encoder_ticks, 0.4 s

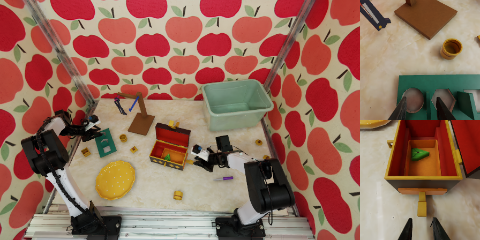R joints 10 93 38 -9 -45 -54, 283 -132 53, 19 74 -65, 97 -26 -2, 28. L joints 28 127 98 -55 45 88, 444 407 76, 39 -59 -71, -87 -49 -7, 38. Camera -87 -64 885, 61 2 -79, 1 -100 -1
2166,3104,2482,1941,1542,1438,28,2369,3496,3159,1425,2556,3050,38

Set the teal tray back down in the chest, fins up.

2166,3104,2482,1941,1542,1438,28,2369,3529,3146,1430,2559,3050,39
